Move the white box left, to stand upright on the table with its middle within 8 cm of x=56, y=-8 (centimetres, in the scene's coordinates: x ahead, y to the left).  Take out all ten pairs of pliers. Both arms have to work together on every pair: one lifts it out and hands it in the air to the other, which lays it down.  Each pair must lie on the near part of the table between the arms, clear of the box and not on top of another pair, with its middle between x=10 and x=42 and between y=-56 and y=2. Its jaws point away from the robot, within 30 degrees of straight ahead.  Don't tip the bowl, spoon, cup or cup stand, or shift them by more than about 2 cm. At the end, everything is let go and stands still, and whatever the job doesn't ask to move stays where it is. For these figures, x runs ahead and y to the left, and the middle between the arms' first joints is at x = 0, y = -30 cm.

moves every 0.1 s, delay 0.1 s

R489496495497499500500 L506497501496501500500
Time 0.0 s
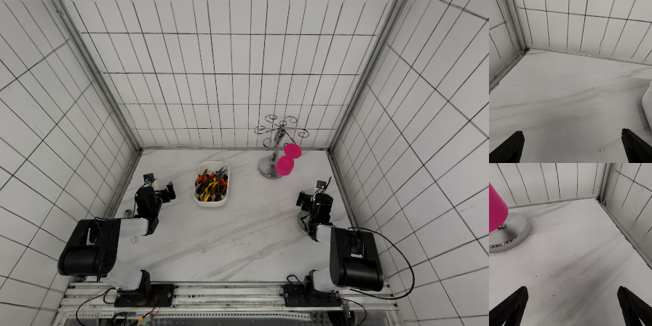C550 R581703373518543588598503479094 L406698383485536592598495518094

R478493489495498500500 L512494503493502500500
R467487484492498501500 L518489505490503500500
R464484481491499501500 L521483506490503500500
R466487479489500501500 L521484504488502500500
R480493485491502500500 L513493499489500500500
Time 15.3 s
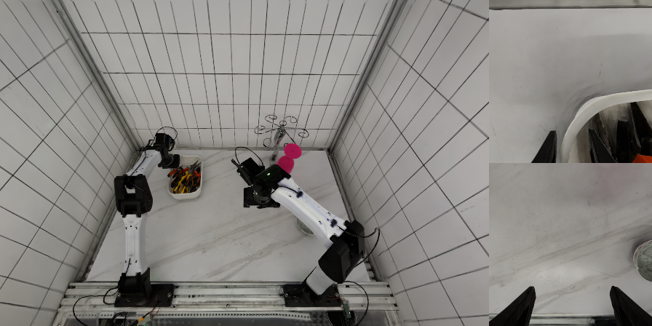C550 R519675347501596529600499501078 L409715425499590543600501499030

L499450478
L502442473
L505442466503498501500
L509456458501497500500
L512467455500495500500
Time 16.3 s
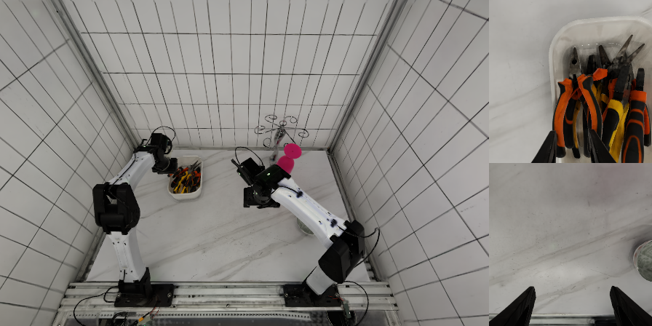C550 R519675347501596529600499501078 L416696401498592539600501503030

L504482480503494500500
L503485486503495501500
L502487488503495501500
L502488488503495501500
L501488487502496500500
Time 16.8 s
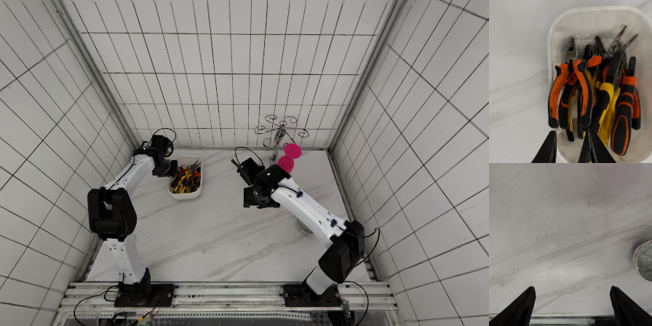C550 R519675347501596529600499501078 L417694396496592539600502506030

L501486488503496500500
L501485488503496500500
L502487487503496500500
L501488489502496500500
L500490492502497500500
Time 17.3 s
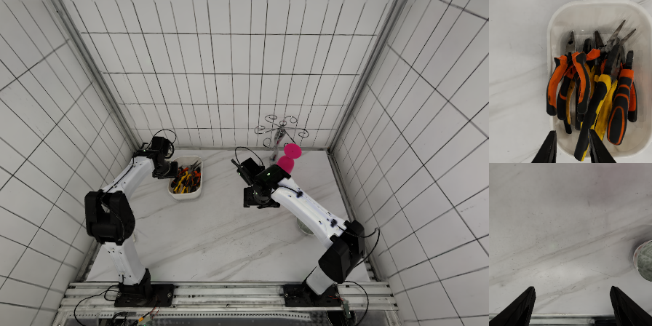C550 R519675347501596529600499501078 L419693393496592539600501508030

L499490494502497501500
L499491494502497501500
L499491494502497501500
L499491494502497500500
L499491495
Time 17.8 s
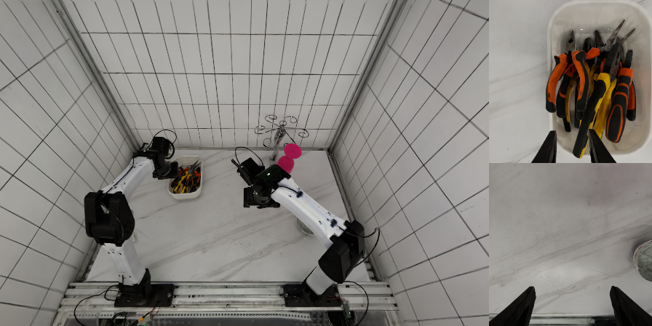C550 R519675347501596529600499501078 L419692392495592540600501509030

L499494497
L499498498
L500502498
L500503499
hold
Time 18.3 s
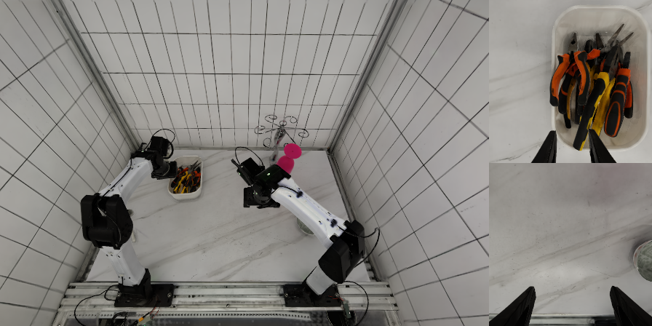C550 R519675347501596529600499501078 L418690391494591541599501511030

hold
hold
L498502505497500497540
L496502510495500494540
L494503519491500488530
L491509525487499483510
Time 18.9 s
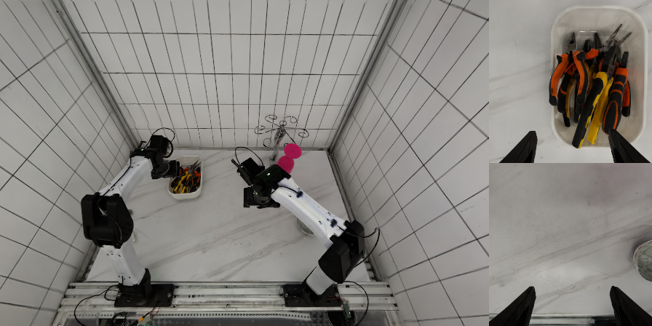C550 R519675347501596529600499501078 L418688394498592540599497511073

L490522524483499481505
L494529517482500481500
L502528506485502485500
L507527499489503489500
L509523497493503493500
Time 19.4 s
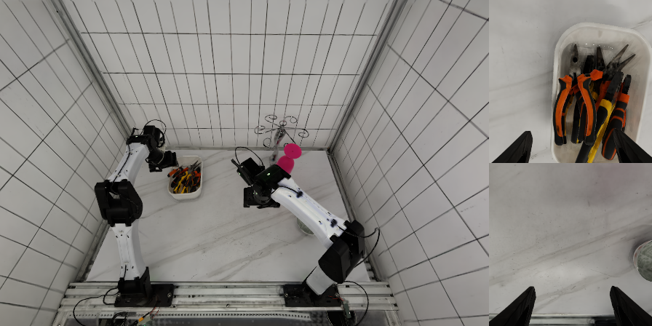C550 R519675347501596529600499501078 L414694403513596526597483517078

L507522502496503495500
L506525504497502497500
L504524504497502497500
L503525504497502498500
L503523505497501498500
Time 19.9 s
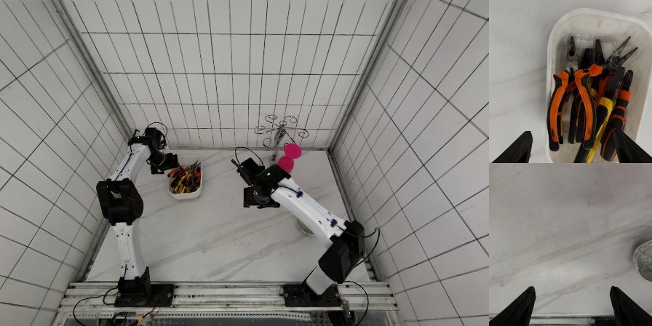C550 R519675347501596529600499501078 L415696403515596525597481516078

L503524505498501498500
L504526504497501498500
L504526504497501498500
L504522504498501498500
L504519504498501498500
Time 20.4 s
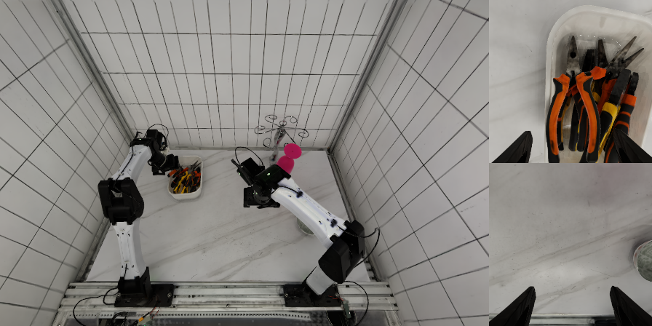C550 R519675347501596529600499501078 L415699404515596525597481516078

L503517503498501498500
L503515503498501498500
L503515502498501498500
L503515502497501498500
L503514501497501498500
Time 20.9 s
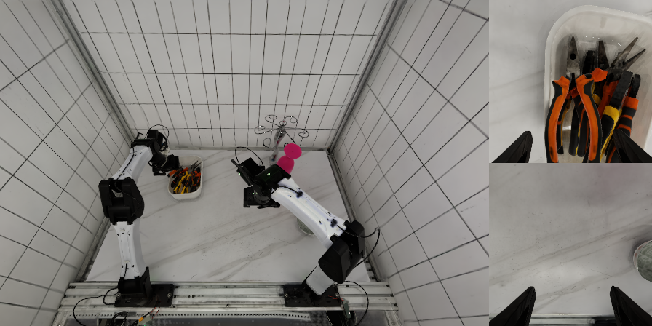C550 R519675347501596529600499501078 L415701404515596525597481516078

L502510501
L501501501
L501495502
L500494502
L500494502
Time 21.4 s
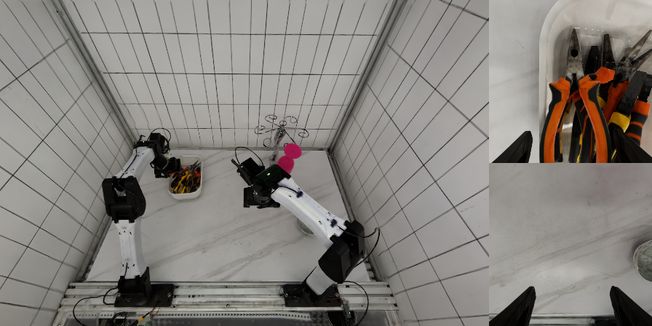C550 R519675347501596529600499501078 L416705404517596522596479516078

L500495501
L500497500
L500498499
L500499498
L500498499
L500499499
hold
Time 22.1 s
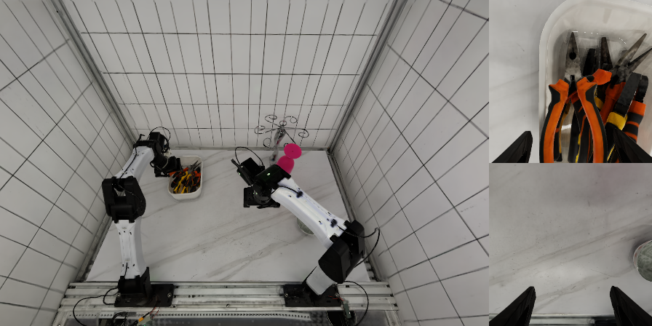C550 R519675347501596529600499501078 L416704404517596522596479516078

hold
hold
L500499500501500500460
L500499500501500500460
L500499500501501500460
L499499500501500500460
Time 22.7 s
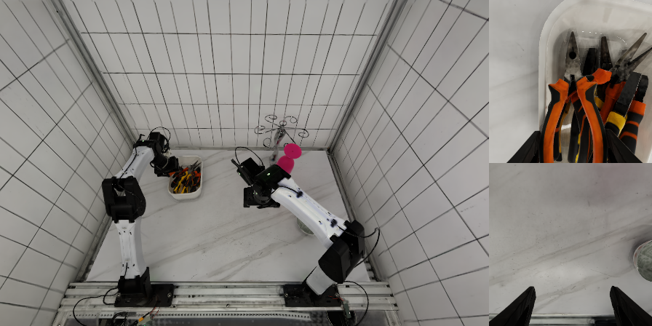C550 R519675347501596529600499501078 L416704404517596522596479516059

L499499500501500500460
L499499500500500500460
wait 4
R497499503500501504500 L500487500503500500490
R495498505500502508500 L500474500505500500490
R491496508500504514500 L500460500509500501490
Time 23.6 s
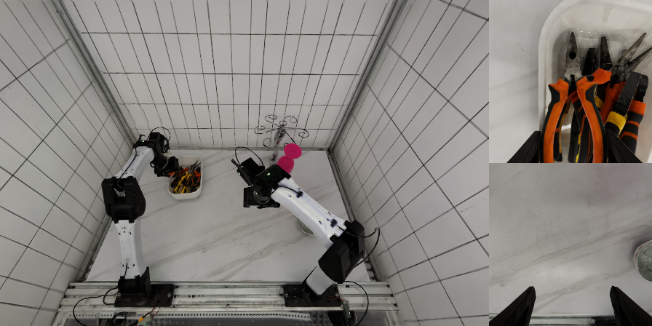C550 R518675347499596529600501501078 L416704404517596522597479516059

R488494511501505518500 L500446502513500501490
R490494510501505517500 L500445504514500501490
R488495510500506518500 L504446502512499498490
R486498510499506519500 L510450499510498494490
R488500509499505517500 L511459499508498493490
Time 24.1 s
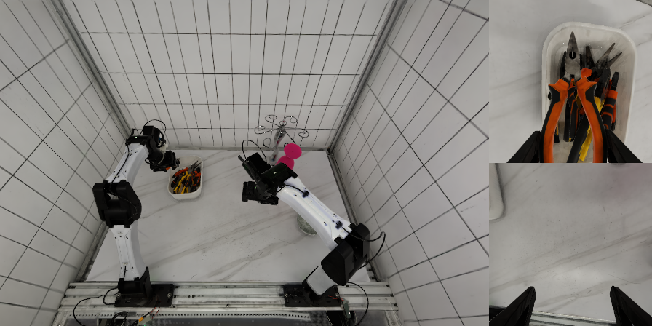C550 R514672351482593531598520496078 L417689403517593531597478513059

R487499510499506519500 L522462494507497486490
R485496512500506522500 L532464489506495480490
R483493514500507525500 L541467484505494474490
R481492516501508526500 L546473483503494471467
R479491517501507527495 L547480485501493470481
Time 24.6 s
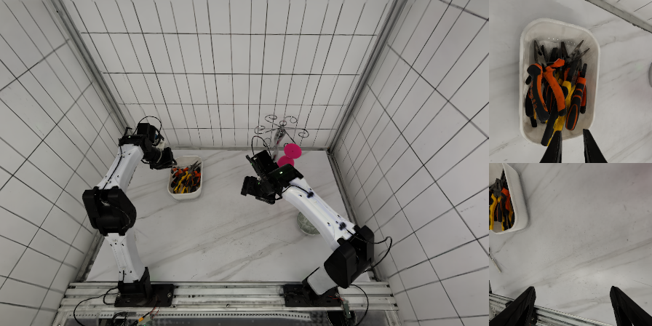C550 R510671355464587533590542487078 L426678396534586536589458516006

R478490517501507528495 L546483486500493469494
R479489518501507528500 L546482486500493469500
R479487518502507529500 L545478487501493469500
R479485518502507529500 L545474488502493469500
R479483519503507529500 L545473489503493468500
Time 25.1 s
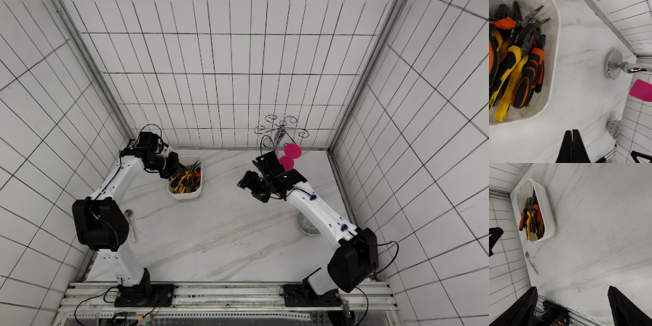C550 R504671360444574537572566479074 L442675387558572538569431524000

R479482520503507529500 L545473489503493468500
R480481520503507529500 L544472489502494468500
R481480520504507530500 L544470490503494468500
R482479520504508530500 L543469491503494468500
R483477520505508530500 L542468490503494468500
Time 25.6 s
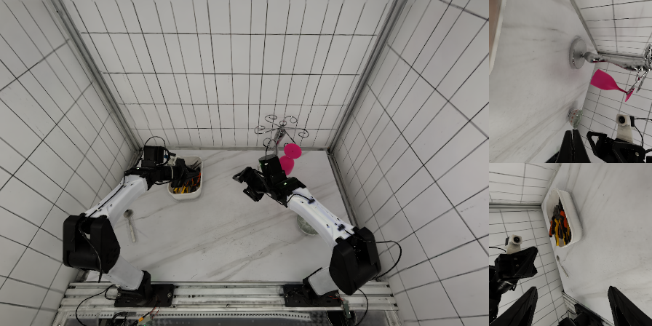C550 R497670365429555544547584472074 L458671378576549542540413530000

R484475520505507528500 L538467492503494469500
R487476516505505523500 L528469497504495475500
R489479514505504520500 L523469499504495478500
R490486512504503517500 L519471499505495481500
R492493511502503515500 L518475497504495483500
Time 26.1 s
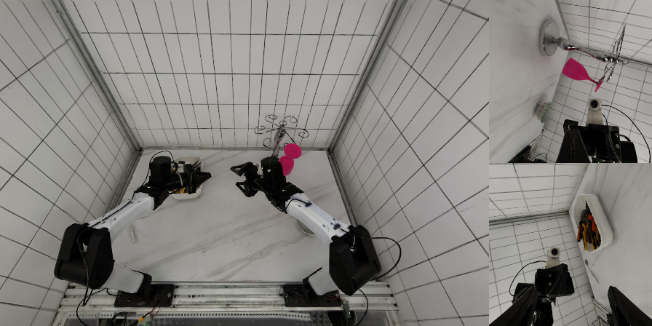C550 R493664370422535552523593472074 L469667374584529546515406532000

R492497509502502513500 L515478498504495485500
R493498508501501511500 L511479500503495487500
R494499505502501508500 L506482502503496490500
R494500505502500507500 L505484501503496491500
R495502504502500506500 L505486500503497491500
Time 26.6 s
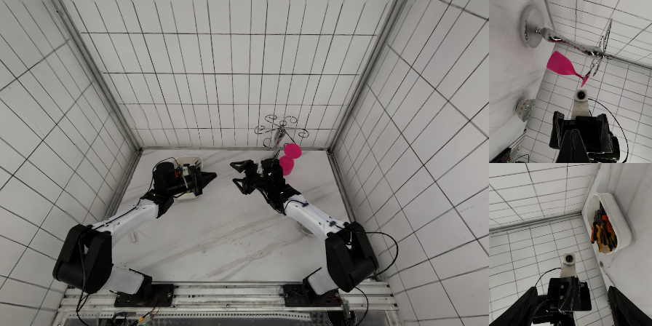C550 R491661372420524556509596473074 L474663372586517549501405531000

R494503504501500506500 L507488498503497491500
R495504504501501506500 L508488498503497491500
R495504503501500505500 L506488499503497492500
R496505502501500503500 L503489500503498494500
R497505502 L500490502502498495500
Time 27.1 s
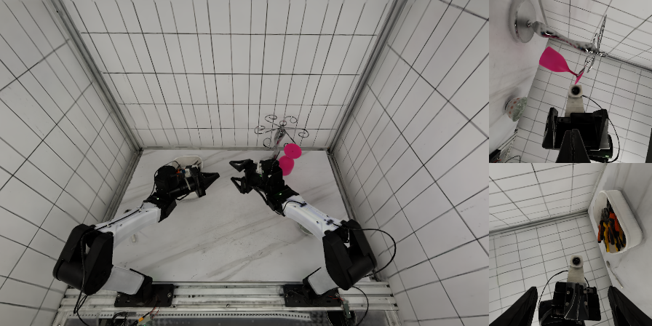C550 R490660373419519556504596473074 L477661370586512550495405531000

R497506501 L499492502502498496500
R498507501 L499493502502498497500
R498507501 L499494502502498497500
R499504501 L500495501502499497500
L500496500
